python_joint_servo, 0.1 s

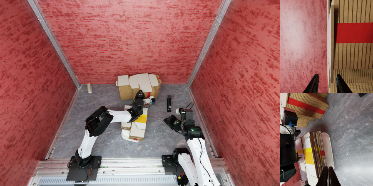R joints 0 39 40 -49 -27 44, 208 -229 176, 59 45 -67, -30 -65 -70, 0. L joints -51 124 77 46 -46 89, 447 -64 189, 100 -9 -2, -2 1 -100, 27. Camera -156 -41 891, 65 -2 -76, -2 -100 1
right.servo_j([-0.001, 0.688, 0.699, -0.858, -0.467, 0.764])
right.gripper.move(0.000)
left.servo_j([-0.891, 2.162, 1.342, 0.800, -0.810, 1.555])
left.gripper.move(0.027)

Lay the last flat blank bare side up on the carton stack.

left.servo_j([-0.891, 2.163, 1.342, 0.800, -0.810, 1.555])
left.gripper.move(0.023)
